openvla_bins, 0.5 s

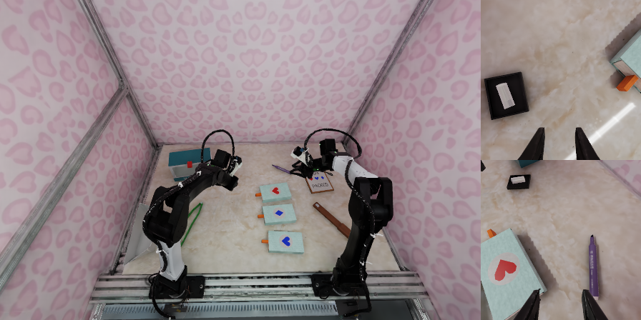R 259 44 972, -70 18 70, 43 -67 60, 39. L -34 110 955, 36 28 89, 80 40 -45, 29. Camera 893, 0 -64 -77

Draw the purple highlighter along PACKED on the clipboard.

129 117 166 128 134 136 104 116 111 152 120 100 112 84
